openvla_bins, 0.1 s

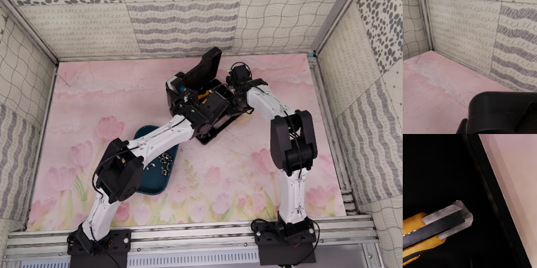R 134 -97 1019, -8 16 98, 95 -27 12, 0. L -106 -144 851, -65 -64 41, 75 -61 25, 5. Camera 924, 0 -38 -92

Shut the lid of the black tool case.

128 128 128 128 128 128 0 128 128 128 128 128 128 5
